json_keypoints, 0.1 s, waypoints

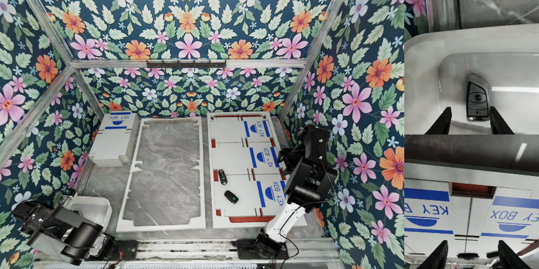R 310 -431 133, -1 29 -96, -99 -10 -2, 61. L 120 508 53, 32 17 -93, -7 -98 -20, 47. Camera -107 -62 916, 62 0 -79, -1 -100 0
{"right": {"points": [310.5, -465.9, 247.4, 349.7, -427.0, 133.5, 269.4, -435.3, 131.7]}, "left": {"points": [81.5, 487.5, 164.9, 117.8, 474.7, 46.4, 122.5, 540.4, 59.8]}}

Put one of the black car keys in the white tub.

{"right": {"points": [309.3, -464.5, 248.1, 348.4, -426.2, 134.0, 268.8, -434.9, 131.9]}, "left": {"points": [83.2, 469.3, 211.1, 117.7, 451.5, 92.5, 122.5, 519.1, 103.7]}}
